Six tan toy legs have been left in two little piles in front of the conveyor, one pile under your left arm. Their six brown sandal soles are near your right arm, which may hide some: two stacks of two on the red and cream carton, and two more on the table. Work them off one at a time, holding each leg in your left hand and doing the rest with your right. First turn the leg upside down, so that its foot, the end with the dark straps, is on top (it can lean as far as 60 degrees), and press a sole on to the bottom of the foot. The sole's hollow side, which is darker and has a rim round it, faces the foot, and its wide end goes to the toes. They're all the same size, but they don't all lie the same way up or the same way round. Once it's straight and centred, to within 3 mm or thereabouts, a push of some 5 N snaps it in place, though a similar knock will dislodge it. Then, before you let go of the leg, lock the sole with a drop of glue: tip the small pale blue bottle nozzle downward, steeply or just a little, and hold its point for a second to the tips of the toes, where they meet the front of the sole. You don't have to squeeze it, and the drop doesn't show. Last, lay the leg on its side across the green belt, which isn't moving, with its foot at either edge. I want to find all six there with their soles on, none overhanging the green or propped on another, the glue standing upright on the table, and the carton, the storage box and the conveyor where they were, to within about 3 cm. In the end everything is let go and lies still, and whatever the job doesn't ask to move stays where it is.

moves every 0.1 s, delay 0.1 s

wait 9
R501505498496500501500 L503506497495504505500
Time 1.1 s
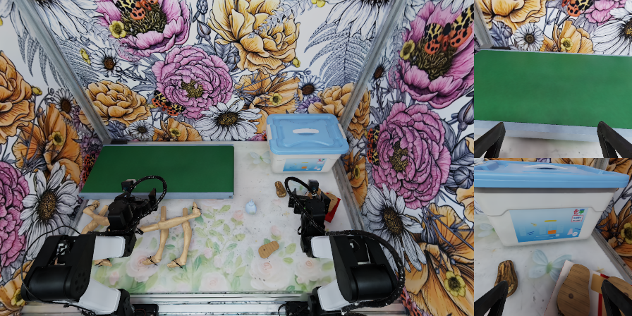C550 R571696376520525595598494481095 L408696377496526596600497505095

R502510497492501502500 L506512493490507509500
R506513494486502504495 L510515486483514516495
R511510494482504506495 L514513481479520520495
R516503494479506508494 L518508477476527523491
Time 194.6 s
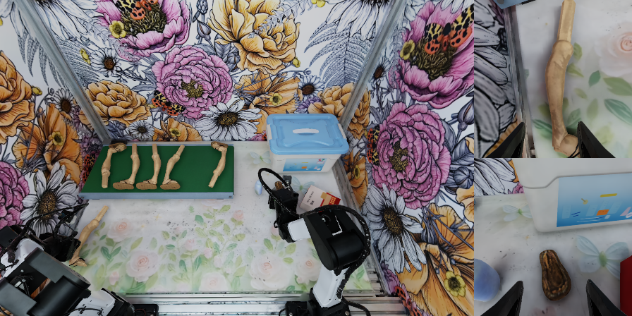C550 R549709386513540591599500486063 L355707329492585552597518485054

hold
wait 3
R500500503502501501500
R500499506503501501500
R501506511504502501500
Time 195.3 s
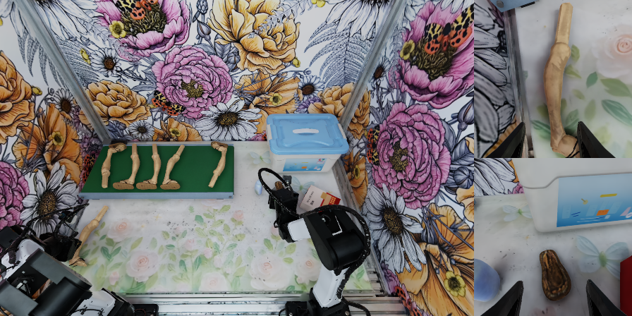C550 R549708386513539591599500486063 L356706329492584553597518485054

R503514515503503501500
R504524516501503501500
R504526516501503500500
R503522513
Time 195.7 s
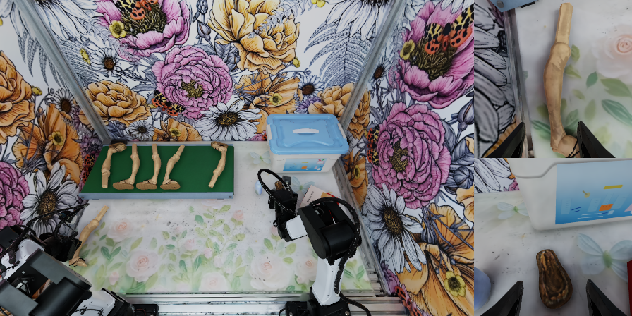C550 R550714388515540591599500484063 L356706329492584553597518485054

R502519510501502500500
R501512507
R501507506
R500504505
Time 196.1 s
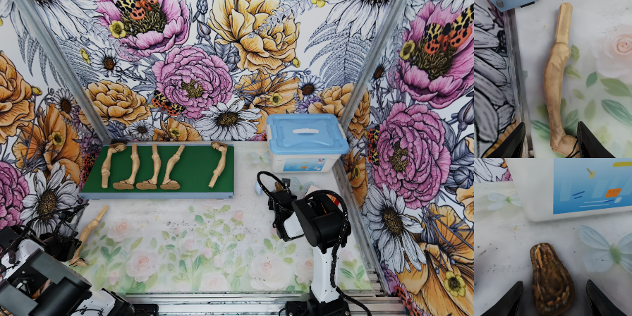C550 R550720390516540590599500483063 L356706329493584553597518485054

R501504504
R501504503
R501504503
R501504503
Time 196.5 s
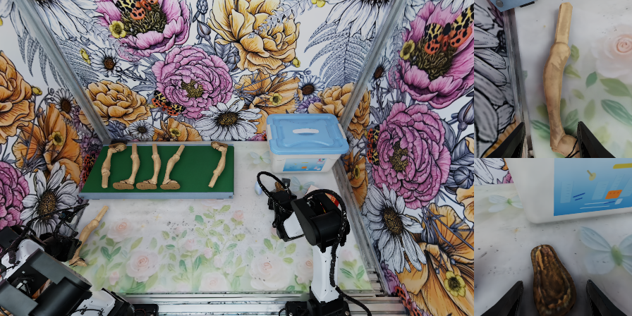C550 R550720391516539591599500483063 L356706329493584553597518485054

R501505503
R501504502
R501502501
hold
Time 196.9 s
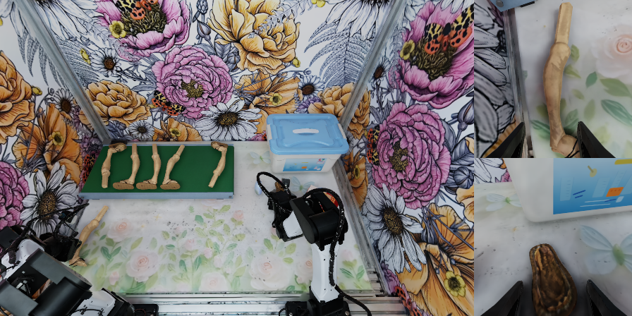C550 R551721391516539590598500482063 L356706329493584553597518485054

hold
hold
hold
hold
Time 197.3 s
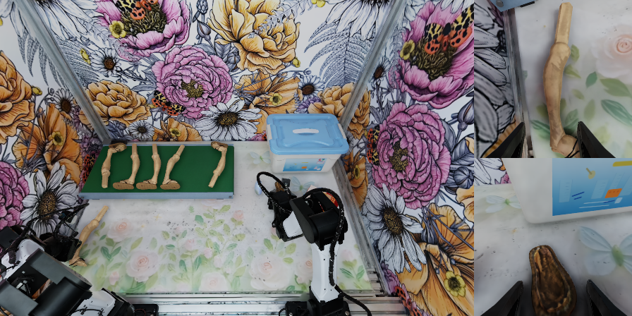C550 R551721391517539591598500482063 L356706329493584553597518485054

R500501500499500500495
R500501500499500500495
R500501500499500500494
R500501499499500500494
R500502499498500500494
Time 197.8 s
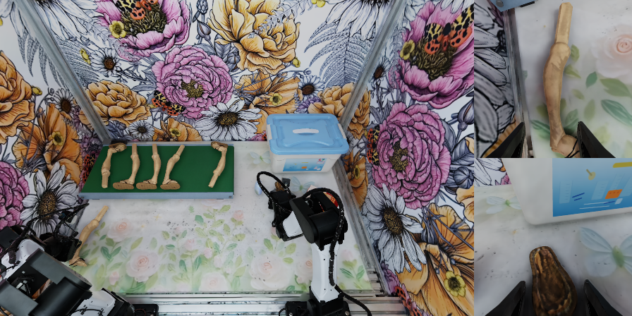C550 R551721392517538591598501482055 L356706329493584553597518485054

R500502499498499499494
R500501499499499499494
R500500500500499500494
R499499500500499500494
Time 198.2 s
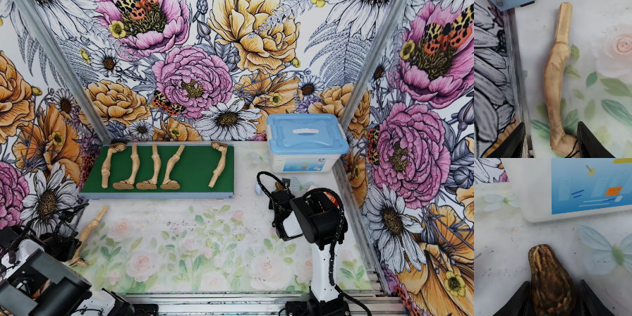C550 R551721391517540590598500481048 L356706329493584553597518485054

R499499500500499500494
R499499500500499500495
R499499500500499500495
R499497499499499500507
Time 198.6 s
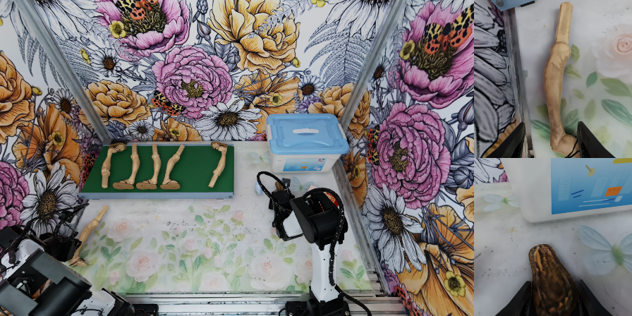C550 R551721391517540590598500481046 L356706329492584553597518485054

R499495498498499499500
R501489496495500498500
R502483494493500496500
R505478488488500493500
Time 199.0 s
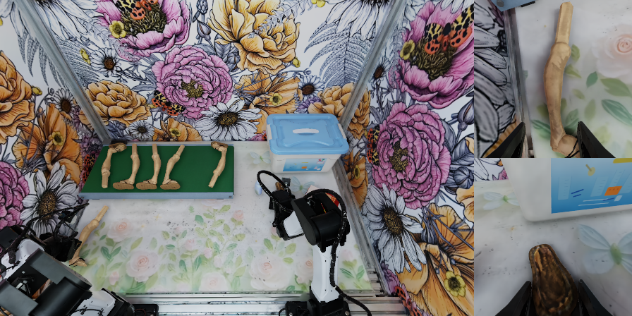C550 R551720390517543589598498482046 L356706329492584553597518485054

R508476484484500490500
R513477474478500486500
R518481465473500483500
R522485455468500481500
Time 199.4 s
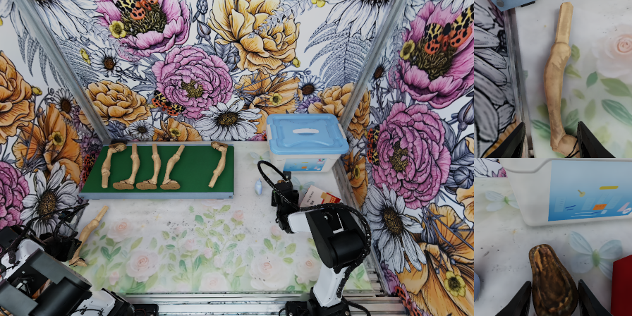C550 R553710387519551584598489484046 L356706329492584553597518485054

R526487448465500479500
R528488443462499478500
R530487438460499477500
R532487434456497476500
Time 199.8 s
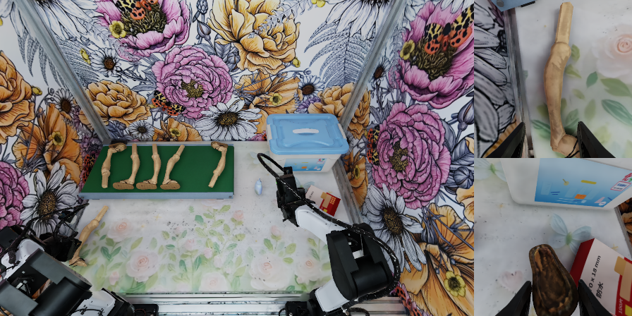C550 R558701375529570565594468493046 L356706329492584553597518485054

R534486431454496475500
R537487428450494474500
R538488425448492474500
R539496423446490475500
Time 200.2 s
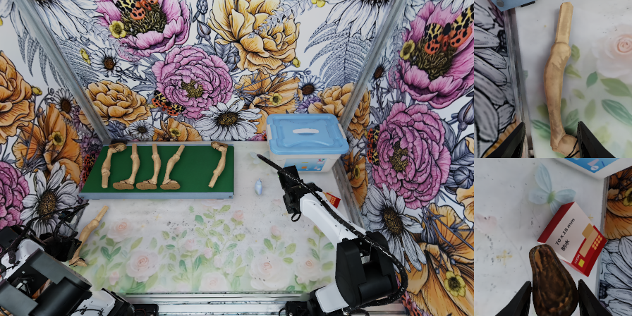C550 R565695362540582540587452511046 L356706329492584553597518485054

R539505423443489475500
R539515423442488477500
R539518426442488479500
R534521435449489483500
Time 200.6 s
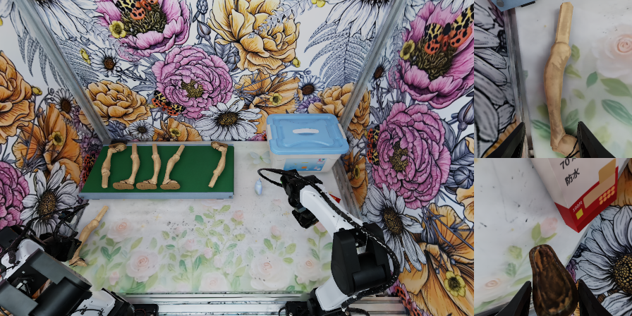C550 R575698344555583503575449543046 L356706329492584553597518485054

R530525441454491486500
R522522456466493490500
R516518469476495492500
R511512479484496494500
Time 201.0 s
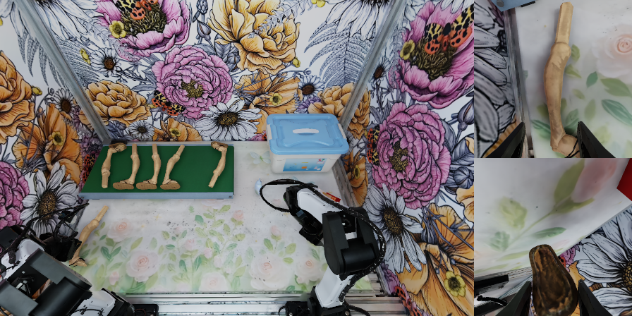C550 R583709329564573475566464565046 L356706329492584553597518485054

R508510485489497495500
R507507486491497495500
R506506486491498495500
R506506486491498496500
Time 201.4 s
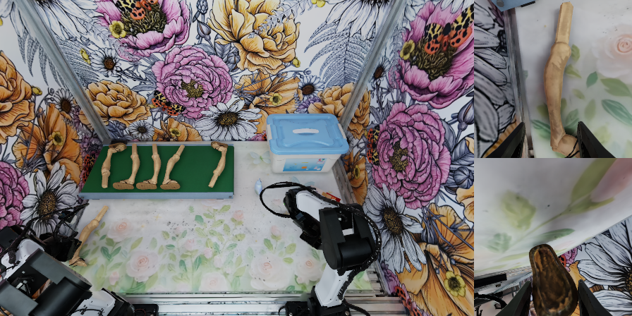C550 R583711328565571474565465568046 L356706329492584553597518485054

R506506487491498496500
R505506487492499496500
R505506487492499496500
R505506487492499496500
R505506487492499496500
R505506487492499497500
R505506487492499497500
R505506487492499497500
R505506487492499497500
R505506487492499497500
R505506487492499497500
R505506487492499497500
R503503493496500498518
R500500500500500500518
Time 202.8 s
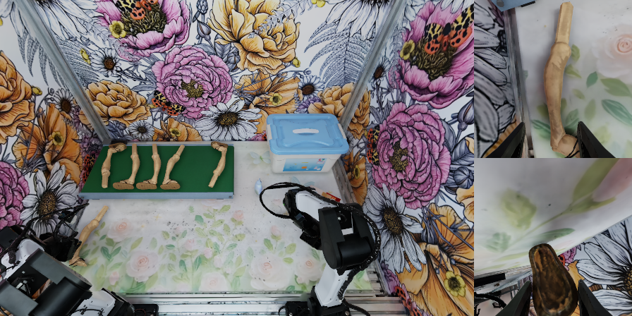C550 R583711328566571474564465568049 L356706329492584553597518485054

R500498499499500500510
R500496496
R499494493495499502500
R497492490493499505500
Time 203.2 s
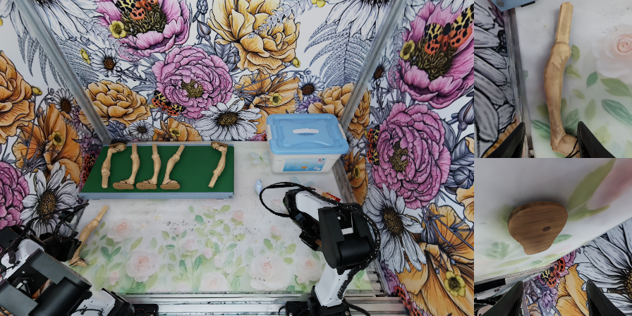C550 R583712329565572476565464567063 L356706329492584553597518485054

R494492490492500515500
R491492491492502524500
R490493495497502535500
R489496498501501543500
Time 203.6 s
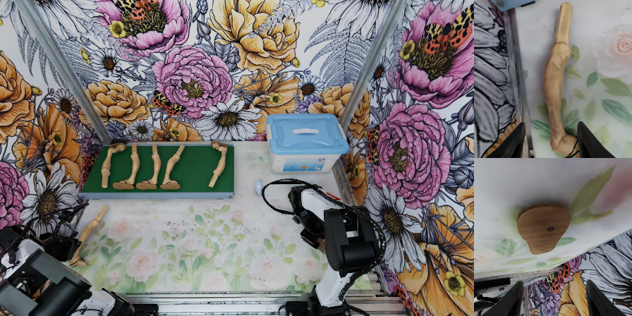C550 R582711330549583473573477564063 L356706329492584553597518485054

R489498501510497547500
R488500506518493547500
R488500507527488542500
R487501503532485538500
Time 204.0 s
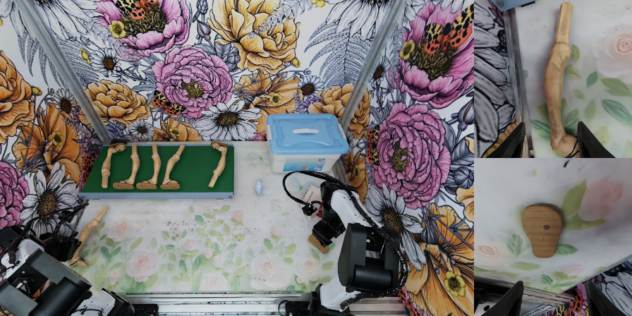C550 R585710332514598487581496559063 L356706329492584553597518485054

R488502497531486529500
R489501496530488522500
R488502494522491515500
R487503493514494511500
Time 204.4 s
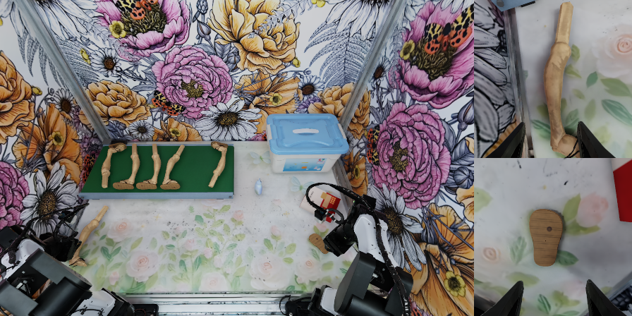C550 R586710329490598517578497562063 L356706329492584553597518485054

R487502496508495508500
R487502497504496506500
R488502497502496505500
R488502496500497505500
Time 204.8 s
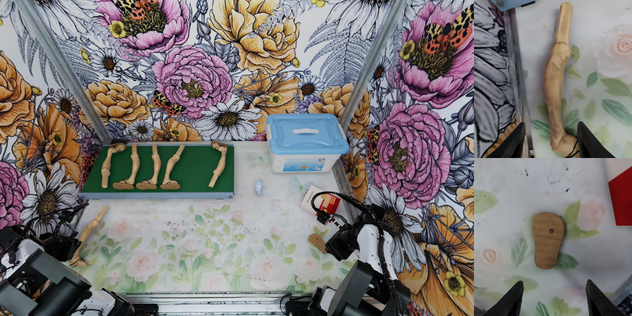C550 R586710329485595527576494564063 L356706329492584553597518485054

R488503495499498505500
R489503495499498505500
R490502495499499504500
R492501496499499503500
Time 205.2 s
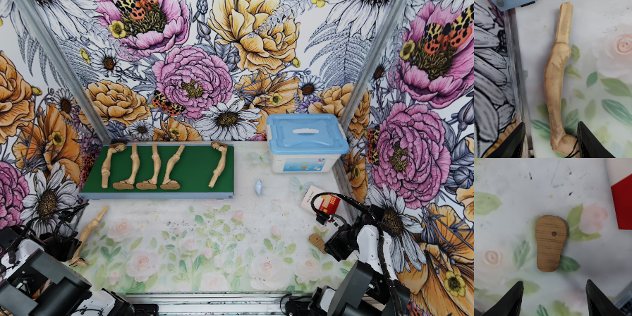C550 R585711329483595527576495565063 L356706329492584553597518485054

R495500496
R497500497
R498501498
hold
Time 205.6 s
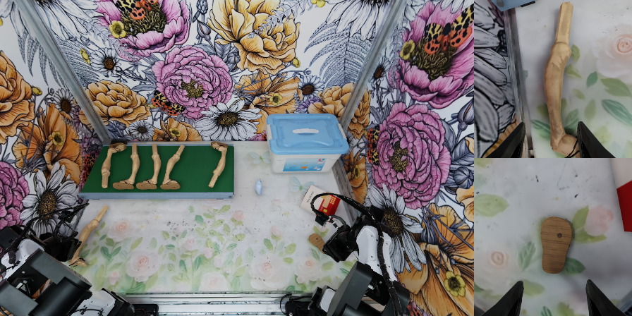C550 R583711328481595526575497566063 L356706329492584553597518485054

hold
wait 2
R502502507501504499500 L497501505501500501500
R504504514502507498500 L493502511503500502500
R500509523503509498500 L491508520503501502500
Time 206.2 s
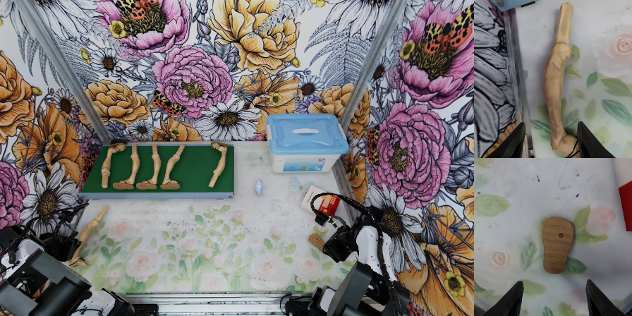C550 R583711329481594527576497564063 L355706330492584553597519485054

R497514529503511498500 L491515527504502501500
R492520528501509498500 L495520530503503500500
R491522526500508498500 L497522529503502500500
R495521519500506497500 L499520524503502500500
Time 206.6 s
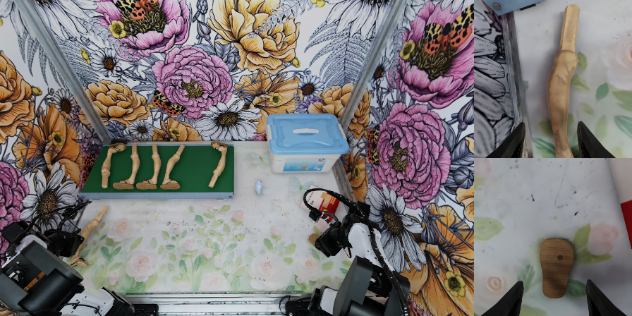C550 R578715334480594527579499562063 L354711336494584554597518483054

R499519513500504497500 L499520519
R504514508500503497500 L502520513501500500500
R505511506499503497500 L506521510500500499500
R506506505500502497500 L509520505499500498500
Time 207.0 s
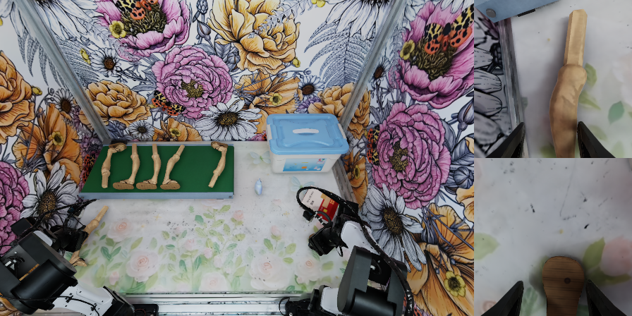C550 R575721336480595526580501560063 L353716341494583556597519482054

R506504504500502497500 L508518502498500498500
R506503504500501497500 L507513500
R506503504500501497500 L506511499
R506503504500501497500 L506510499
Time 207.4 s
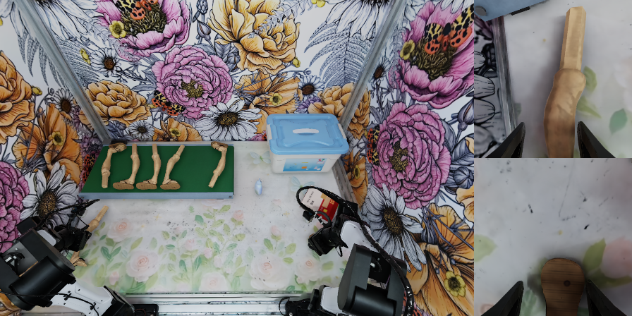C550 R575722336480595525580501560063 L354719342494583556597519482054

R506503504501501496500 L506510498
R505502504501501497500 L507510498
R503501503 L507510498
R502501501 L506509498
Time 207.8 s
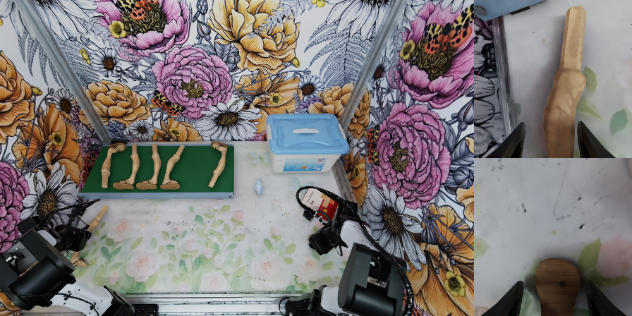C550 R576722337482595526581499559063 L354719342495583556597518482054

L503505499
L501502500
hold
hold
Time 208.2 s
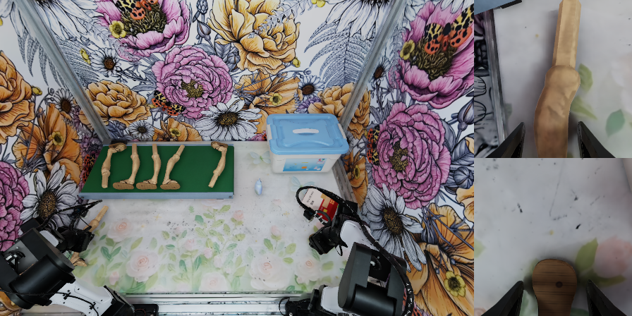C550 R577722337483595526581498559063 L355721342495584555597517482054

hold
hold
R499500500500500500495 L500500500500501499460
R499500500500500500495 L500500500500501500460
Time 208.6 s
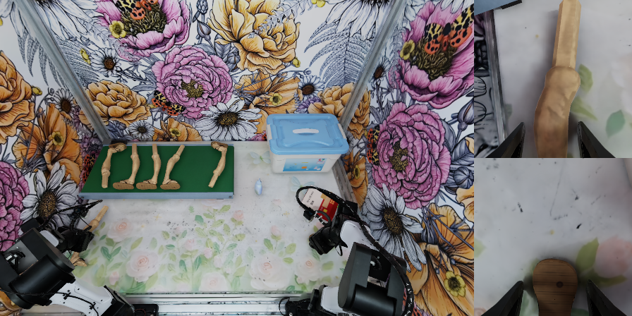C550 R577722337483595526581498559062 L355721342495584555597517482044

R499500500500500500494 L500500500500501500466
R500500500500500500494 L500500500500500500472
R500499500500500500494 L500500500500501500472
R500500500500500500494 L500500500500501500472
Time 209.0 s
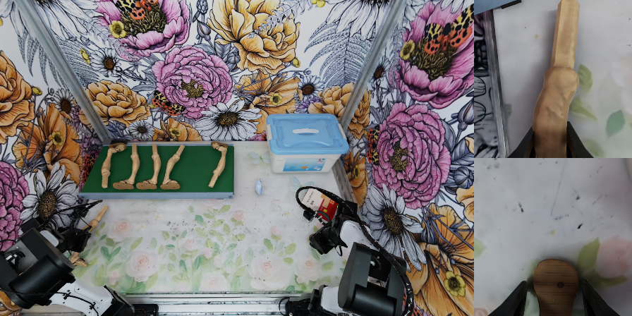C550 R576722337483595526581498559053 L355721342495584555597517482029

R500500500500500500494
R500499500500500500494
R500500500500500500494
R500499500500500500494
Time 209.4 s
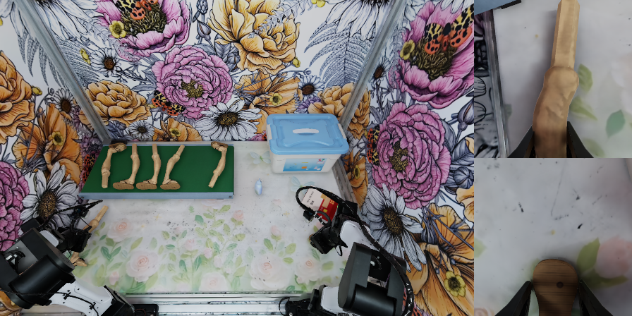C550 R576722337483595526581498559046 L355721342495584555597517482029

R500500500500500500494
R500500500500500500494
R500500500500500500495
R500499500500500500495
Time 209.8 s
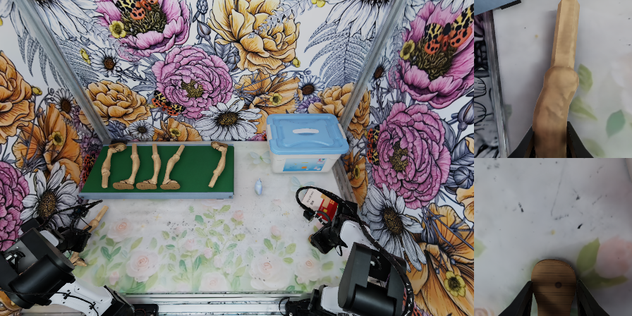C550 R576722337483595526581498559043 L355721342496584555597517481029

R499496498499500500507 L502496498499500498490
R498493497498501501500 L504493495
R494483499498504503500 L507482492498497494490
R490473500498508505500 L509472490499493492490
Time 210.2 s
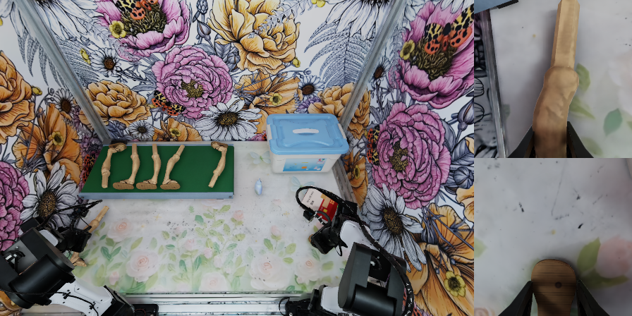C550 R576722336482595524581501558043 L356721341498585553597514480029

R477461510501512508500 L521463491498484484490
R465453519503515511500 L530457496498475478490
R447450523503515515500 L547460502494469471490
R437450524502516519500 L562467505489465465490
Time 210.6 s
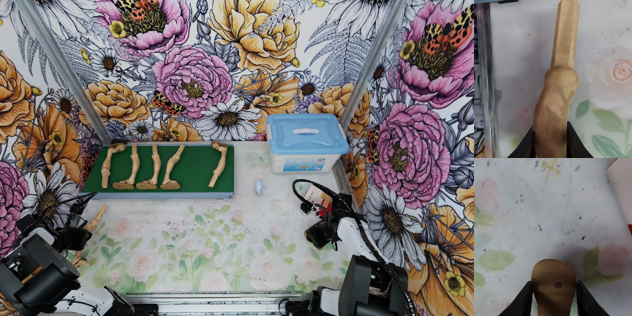C550 R569713340480594527585504552043 L362713339504587550600500493029

R431449524501515522500 L570474504484462463490
R430448525499515523500 L570477502480459465490
R430446526498514524500 L566477501477458470490
R429447526496513525500 L562476501476458474490
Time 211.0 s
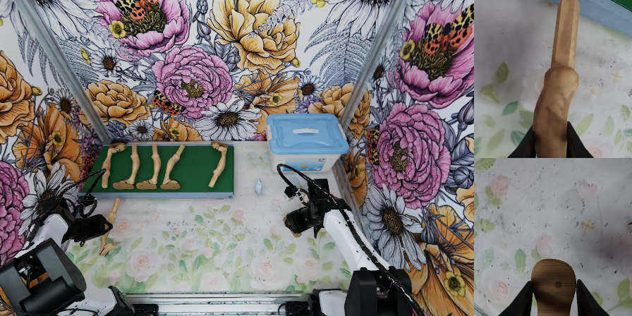C550 R544696347465588530588520544043 L388707343524590537589465528029

R429449525492512525500 L558476500474457479490
R428450524490511525500 L557476500473457482490
R428448524488509525500 L556477500471457487490
R428448522486508524500 L555479500469457489490
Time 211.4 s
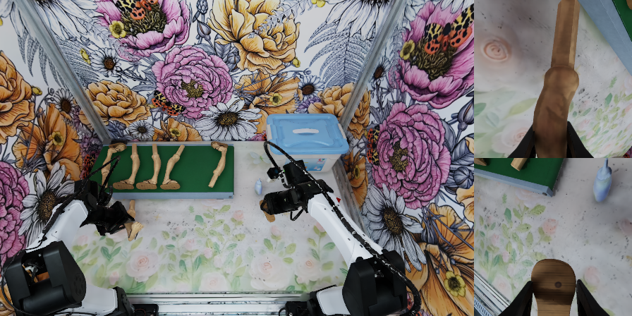C550 R524684354451583528585539535043 L407701345532592524570460559029

R429447521484506524500 L555483500467456493490
R429448519482504523500 L554485498466456497490
R431450519482503521500 L555484497466456502490
R433453519483501519500 L554482497466456505490
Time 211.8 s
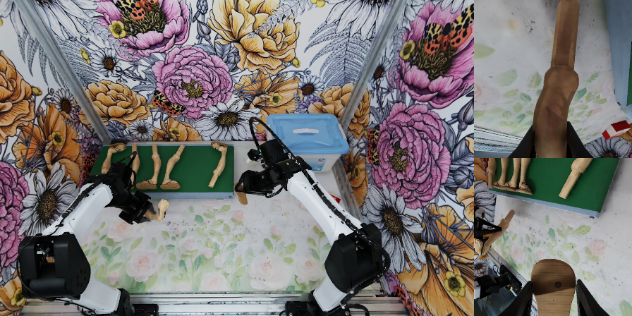C550 R501670362436574519576560524043 L428696348534594507544478587029

R443464515488500515500 L551483497470460509490
R452475511492499512500 L548484497474466511490
R470488502494499507500 L534488495481475510490
R481494499496498505500 L522490495487483509490
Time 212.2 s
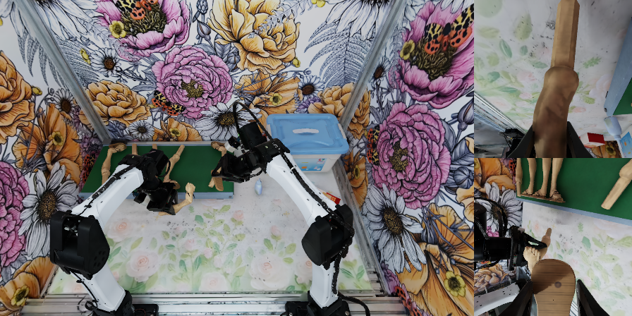C550 R482661368426567510568572516043 L451691352530595490516505599029

R491495498498499503500 L505493492491488507490
R494493501500499503500 L496495493494491506490
R494492502502499503500 L493496492496494505490
R494491503502498504500 L493496493497496504490
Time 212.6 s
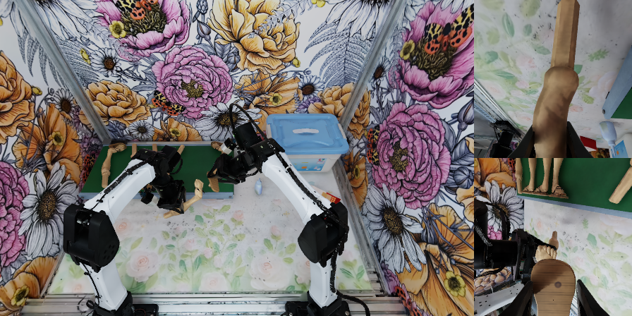C550 R481662367427567508568572513043 L453690351528595487508511599029

R495491503503498504500 L494496495498497504490
R495491503503498504500 L494496495498497504490
R496492504503499503500 L495497496499497503490
R496493504503499503500 L496498497
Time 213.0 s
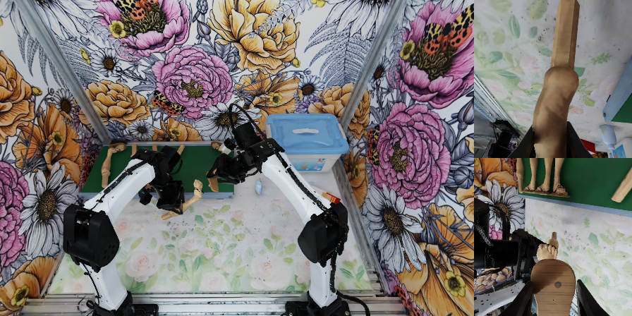C550 R480661366426566508567573513043 L452690350526595486505513599029

R497495504503499502500 L498498499
R498498502 L499498499
L500497499
L500497499
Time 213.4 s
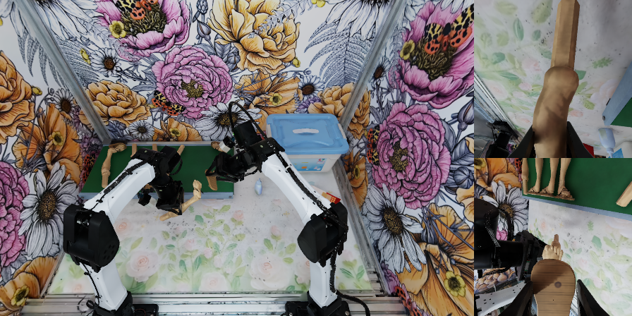C550 R480660367424565508565574515043 L452690350525596485504514599029

L500497499
L500498500
L500498500
L500498500
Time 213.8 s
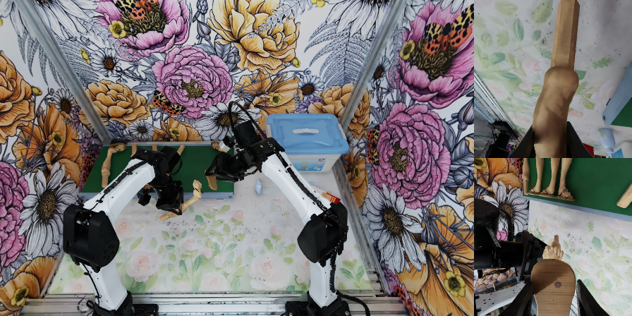C550 R480660367424565509565574516043 L452690350525596485504514599029

hold
hold
hold
hold
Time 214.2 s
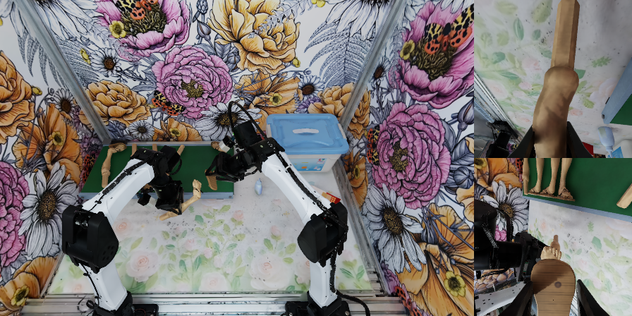C550 R480660367424565509565574516043 L452689350525596486504513599029

hold
R498501501
R496502501499500501500
R492504502
R489506501498499501500
R489506501
R491505501
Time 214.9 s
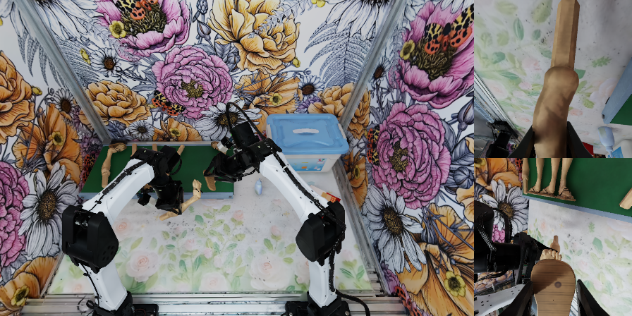C550 R477662368424565507565574516043 L452689350525596486504513599029

R494500500
R497497500
R498497500
R499497500
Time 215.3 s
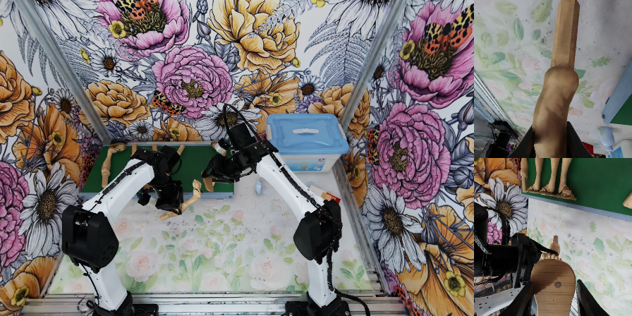C550 R476663368424565507565574516043 L452689350525596486504513599029

R499497500
R499497500
R499497500
R499497500
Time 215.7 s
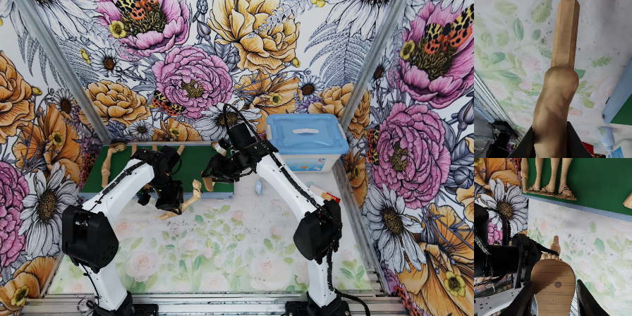C550 R476663368424565507565575515043 L452689350525596486504513599029

R499498500
hold
hold
hold
